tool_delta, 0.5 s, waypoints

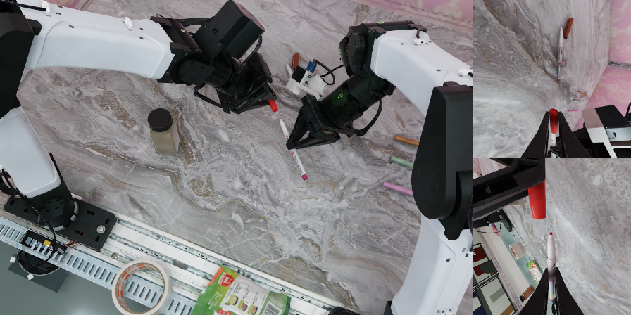R 104 621 330, -62 76 -22, 73 65 21, 9. L 60 615 424, 61 77 17, 73 -64 24, 12. Camera 703, 0 90 44, 100 0 0

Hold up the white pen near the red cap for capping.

R506496496500501499491 L500501504499500500488
